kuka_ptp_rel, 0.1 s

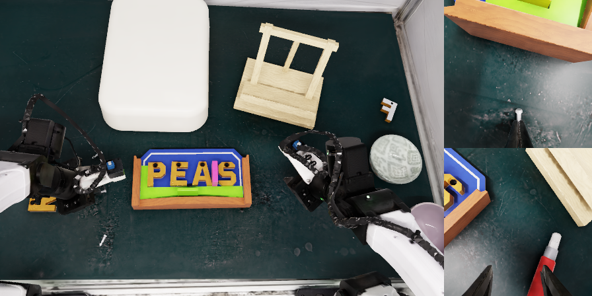R joints 13 64 28 -20 -9 -26, 263 -218 74, 51 27 -81, 63 -76 15, 52. L joints -7 88 38 -30 21 66, 242 215 16, 11 -37 -92, -96 -27 -1, 3. Camera -5 5 860, 38 -7 -92, -3 -100 7

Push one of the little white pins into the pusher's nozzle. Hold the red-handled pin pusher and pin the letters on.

R: PTP_REL {A1 -2.14, A2 -0.93, A3 -2.95, A4 4.04, A5 -0.76, A6 1.81}
R: GRIP(51.3)
L: GRIP(0.0)
